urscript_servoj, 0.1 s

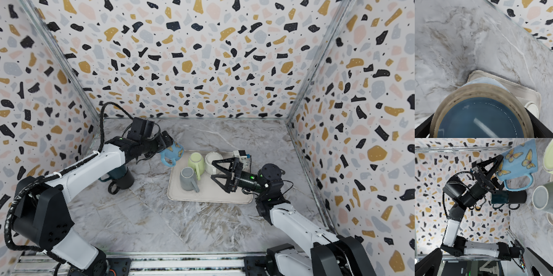R joints 13 69 23 47 -57 93, 263 -96 228, 34 94 0, -1 0 -100, 94. L joints -23 99 76 -25 1 -47, 431 117 160, 61 -29 -73, 22 -83 52, 84. Camera -59 -55 792, 64 -2 -77, -1 -100 2
servoj([0.2275, 1.2018, 0.4008, 0.8157, -0.9975, 1.6150]) # right
rq_move(2) # right
servoj([-0.4049, 1.7266, 1.3233, -0.4318, 0.0256, -0.8148]) # left
rq_move(28) # left

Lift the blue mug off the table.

rq_move(0) # right
servoj([-0.3917, 1.5715, 1.1647, -0.1639, 0.1757, -0.9250]) # left
rq_move(139) # left
